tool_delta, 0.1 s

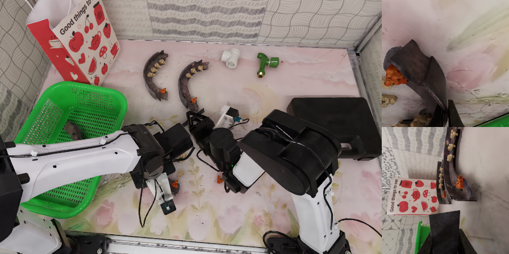R -7 657 366, -49 21 84, 25 96 -9, 26. L -114 676 197, -9 99 11, -90 -4 -44, 6. Camera 711, -1 89 45, 100 2 0

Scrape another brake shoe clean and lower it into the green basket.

R463502503501471490474 L493492503504498502494
